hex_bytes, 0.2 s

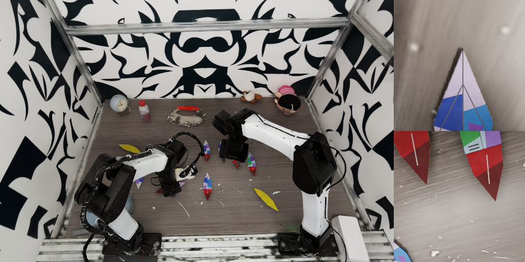R 131 784 440, 0 100 -2, 97 -1 -24, 48. L -117 863 359, -1 100 -1, 36 -1 -93, 64. Camera 882, -1 80 60, 100 1 0

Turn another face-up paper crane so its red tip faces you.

8008008008008008007E2800800840800800800536
